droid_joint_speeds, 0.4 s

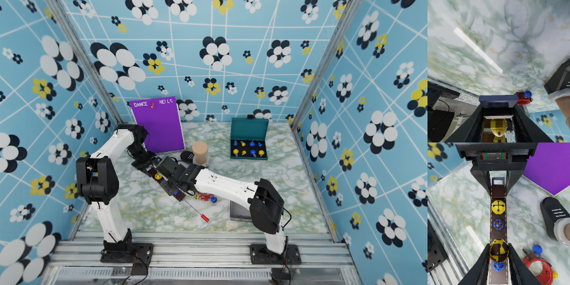R joints 64 110 95 -38 6 10, 244 143 167, 35 49 -80, 79 -62 -3, 29. L joints -2 113 96 -85 17 -52, 322 247 115, -23 -28 -93, 79 -62 -2, 40. Camera -110 -53 880, 63 1 -78, 1 -100 0

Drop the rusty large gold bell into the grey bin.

[-0.08, -0.20, -0.03, -0.58, -0.14, -0.24, 1.00, 0.00, 0.00, 0.00, 0.00, 0.00, 0.00, 1.00]
